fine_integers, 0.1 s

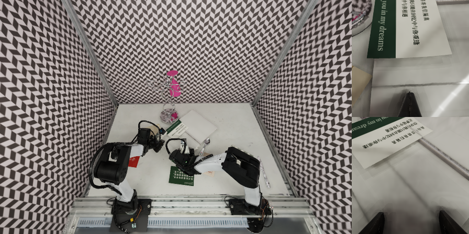R 306 20 36, 82 1 -57, 6 -100 7, 65. L 367 161 30, 51 -56 -66, -74 -67 -1, 0. Camera -108 61 881, 63 1 -78, 0 -100 -1
30584,2027,3551,27452,1376,14409,6487,36681,16137,3002,23639,-10599,10827,0

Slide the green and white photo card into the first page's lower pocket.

29527,2420,2407,27862,2142,13702,6502,36929,14800,4231,22948,-10758,11148,0
